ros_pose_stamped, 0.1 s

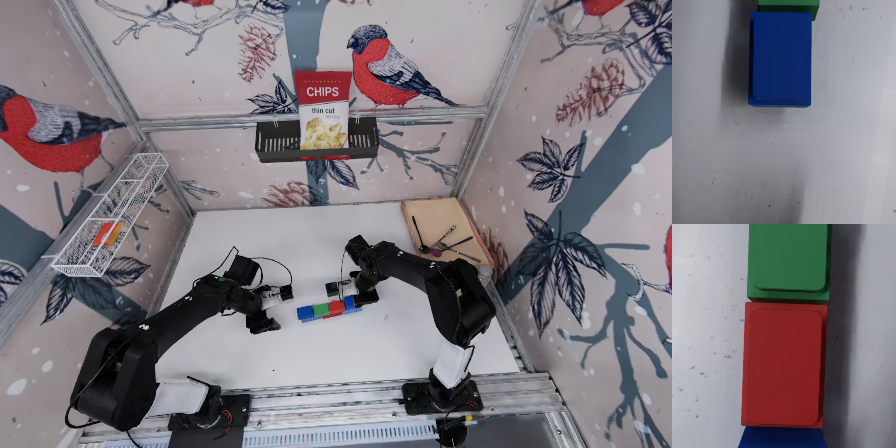R 269 -100 52, -4 26 -97, 99 17 0, 31. L 225 147 77, 7 -46 -88, -98 -18 1, 73. Camera -125 -28 871, 66 -2 -75, -5 -100 -2
right_pose: {position: {x: 0.2691, y: -0.1000, z: 0.0521}, orientation: {x: -0.638, y: -0.758, z: -0.087, w: 0.099}}
right_gripper: {position: 0.0310}
left_pose: {position: {x: 0.2246, y: 0.1466, z: 0.0772}, orientation: {x: 0.745, y: -0.622, z: 0.181, w: 0.159}}
left_gripper: {position: 0.0733}

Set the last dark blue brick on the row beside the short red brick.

right_pose: {position: {x: 0.2692, y: -0.1000, z: 0.0423}, orientation: {x: -0.639, y: -0.759, z: -0.078, w: 0.101}}
right_gripper: {position: 0.0195}
left_pose: {position: {x: 0.2246, y: 0.1453, z: 0.0761}, orientation: {x: 0.746, y: -0.621, z: 0.180, w: 0.160}}
left_gripper: {position: 0.0736}
